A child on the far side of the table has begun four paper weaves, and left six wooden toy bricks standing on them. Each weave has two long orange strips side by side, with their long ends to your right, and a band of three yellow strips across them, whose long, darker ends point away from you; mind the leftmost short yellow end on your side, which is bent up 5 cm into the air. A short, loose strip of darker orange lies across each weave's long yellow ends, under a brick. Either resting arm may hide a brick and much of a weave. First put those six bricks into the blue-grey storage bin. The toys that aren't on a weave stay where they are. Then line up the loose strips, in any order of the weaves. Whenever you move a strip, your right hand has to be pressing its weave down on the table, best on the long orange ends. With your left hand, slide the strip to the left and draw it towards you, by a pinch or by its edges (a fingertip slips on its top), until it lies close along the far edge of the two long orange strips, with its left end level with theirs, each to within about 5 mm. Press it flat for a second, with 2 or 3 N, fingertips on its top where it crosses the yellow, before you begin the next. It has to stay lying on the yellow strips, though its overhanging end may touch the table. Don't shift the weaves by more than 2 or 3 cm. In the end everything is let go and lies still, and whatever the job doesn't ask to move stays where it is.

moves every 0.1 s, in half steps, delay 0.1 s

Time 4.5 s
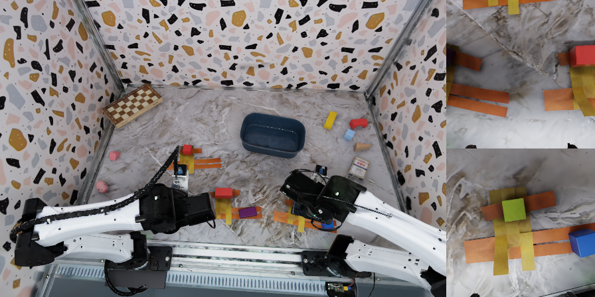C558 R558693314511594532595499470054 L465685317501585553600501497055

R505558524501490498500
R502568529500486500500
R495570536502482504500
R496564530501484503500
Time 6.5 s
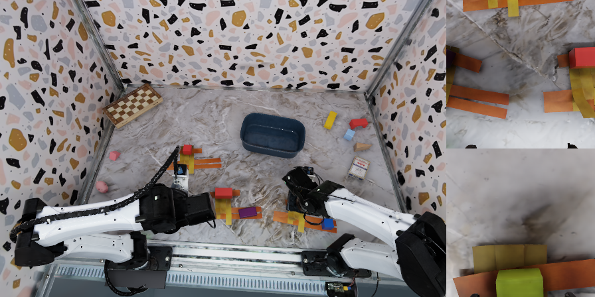C558 R561720328509594533598498479054 L465684317501584554600501497055

R503514495
R503514495
R503510495
R501504498
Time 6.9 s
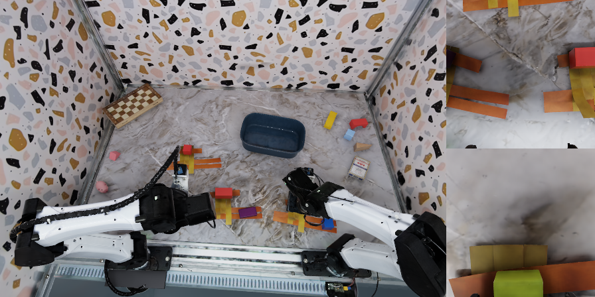C558 R561722328508594533598498480054 L465684317501584554600501497055

hold
hold
hold
hold
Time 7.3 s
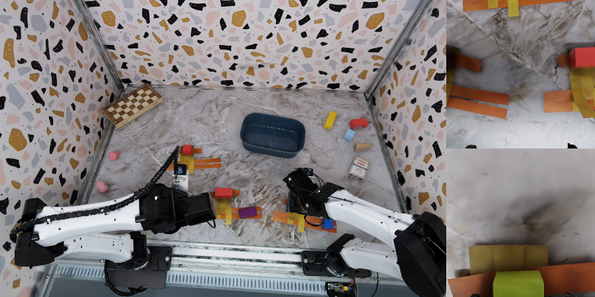C558 R561722328508594533598498481054 L465684317501584554600501497055

R500500500500500500464
R500500500500500500464
R500500500500500500481
R500500500500500500490
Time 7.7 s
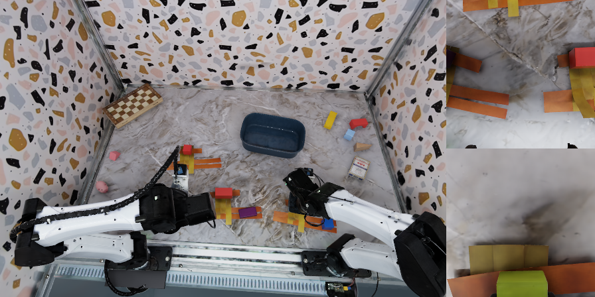C558 R561722328508594533598498481029 L465684317501584554600501497055

R500500500500500500490
R500500500500500500490
R500490500
R500478500
R500448500 L498506520
R498420503 L496510539
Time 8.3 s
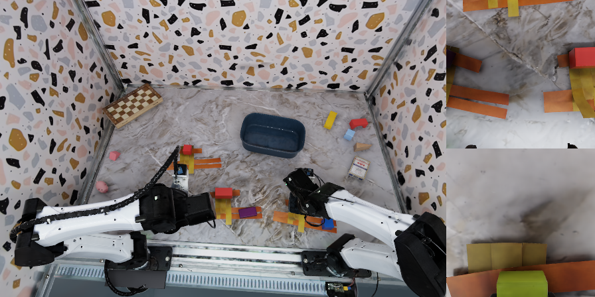C558 R562721327509594532598497481029 L465684317501584554600501497055

R495396509 L494516554498500499500
R499420502 L497518537496504500500
R506432510 L500522535493508500500
R507438523493502496490 L503524541493510500500
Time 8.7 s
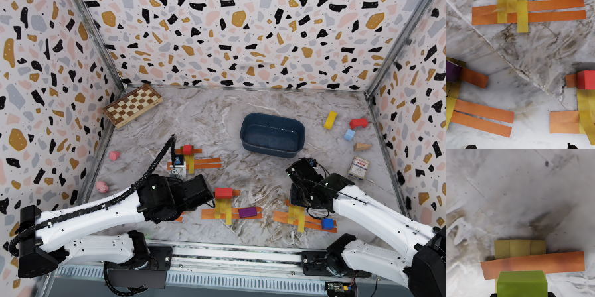C558 R560708330507594535598500481029 L463685326499584555600500501055

R502426543 L500528551493508500500
R496442562 L504530553493510500500
R497464572 L506530552491510499500
R495482580 L508528553492510498500
